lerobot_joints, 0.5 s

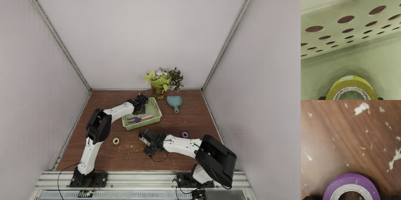R joints 54 91 44 -23 0 0, 184 -50 15, 19 27 -94, 81 -58 0, 75. L joints -35 133 104 -36 -17 -32, 476 42 31, 49 2 -87, 2 -100 -1, 48. Camera -53 -64 794, 65 2 -76, 0 -100 -2
{"right_j1.pos": 53.6, "right_j2.pos": 90.8, "right_j3.pos": 43.6, "right_j4.pos": -23.5, "right_j5.pos": -0.4, "right_j6.pos": -0.4, "right_grip.pos": 78, "left_j1.pos": -34.9, "left_j2.pos": 133.4, "left_j3.pos": 104.0, "left_j4.pos": -36.5, "left_j5.pos": -16.9, "left_j6.pos": -32.4, "left_grip.pos": 49}

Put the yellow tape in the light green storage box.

{"right_j1.pos": 53.7, "right_j2.pos": 90.8, "right_j3.pos": 43.6, "right_j4.pos": -23.4, "right_j5.pos": -0.3, "right_j6.pos": -0.4, "right_grip.pos": 41, "left_j1.pos": -34.9, "left_j2.pos": 133.1, "left_j3.pos": 103.6, "left_j4.pos": -36.3, "left_j5.pos": -16.7, "left_j6.pos": -32.3, "left_grip.pos": 64}
